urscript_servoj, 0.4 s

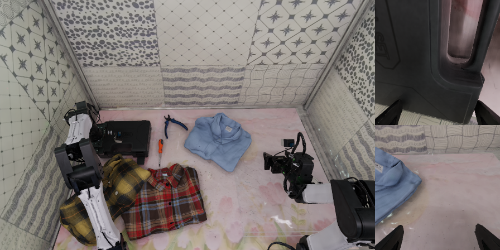R joints -1 90 23 42 -7 1, 386 -298 84, 90 9 -43, 6 -100 -6, 94. L joints 20 132 114 -60 3 109, 467 470 70, 21 1 -98, -98 -1 -21, 93. Camera -112 77 893, 64 0 -77, -1 -100 -1
servoj([-0.0256, 1.5669, 0.3976, 0.7354, -0.1224, 0.0091]) # right
rq_move(0) # right
servoj([0.3559, 2.2957, 1.9921, -1.0557, 0.0525, 1.9047]) # left
rq_move(3) # left

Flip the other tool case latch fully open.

servoj([0.3592, 2.3135, 1.9179, -1.0532, 0.0569, 1.9090]) # left
rq_move(0) # left
